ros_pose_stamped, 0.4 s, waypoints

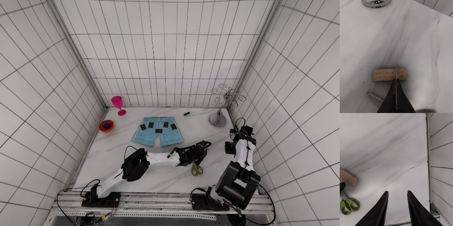R 261 -454 113, 29 -10 -95, -13 -99 6, 38. L 270 -272 30, 49 -50 -71, -71 -70 0, 0. Camera -124 -89 880, 67 2 -74, 2 -100 -1
right_pose: {position: {x: 0.2613, y: -0.4538, z: 0.1126}, orientation: {x: 0.986, y: -0.059, z: 0.151, w: 0.040}}
right_gripper: {position: 0.0380}
left_pose: {position: {x: 0.2705, y: -0.2718, z: 0.0301}, orientation: {x: 0.853, y: -0.355, z: 0.352, w: 0.149}}
left_gripper: {position: 0.0003}

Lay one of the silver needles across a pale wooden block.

right_pose: {position: {x: 0.2613, y: -0.4538, z: 0.1127}, orientation: {x: 0.986, y: -0.059, z: 0.152, w: 0.040}}
right_gripper: {position: 0.0391}
left_gripper: {position: 0.0153}
